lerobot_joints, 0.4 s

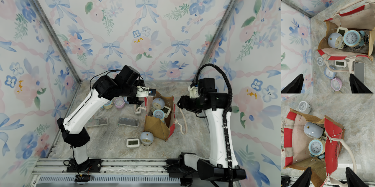R joints -4 71 94 -86 -15 10, 251 -280 315, 46 22 -86, -12 -94 -31, 59. L joints -52 109 139 -75 0 54, 291 -52 373, 44 -54 -72, -82 8 -57, 77. Camera -120 -42 884, 63 0 -78, 0 -100 0
{"right_j1.pos": -4.0, "right_j2.pos": 71.2, "right_j3.pos": 94.5, "right_j4.pos": -85.6, "right_j5.pos": -14.7, "right_j6.pos": 10.4, "right_grip.pos": 64, "left_j1.pos": -51.6, "left_j2.pos": 108.6, "left_j3.pos": 139.0, "left_j4.pos": -75.2, "left_j5.pos": -0.3, "left_j6.pos": 54.1, "left_grip.pos": 84}

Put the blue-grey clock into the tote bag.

{"right_j1.pos": -4.0, "right_j2.pos": 70.3, "right_j3.pos": 94.5, "right_j4.pos": -85.8, "right_j5.pos": -15.3, "right_j6.pos": 9.5, "right_grip.pos": 65, "left_j1.pos": -51.6, "left_j2.pos": 108.6, "left_j3.pos": 138.9, "left_j4.pos": -75.2, "left_j5.pos": -0.3, "left_j6.pos": 54.1, "left_grip.pos": 84}
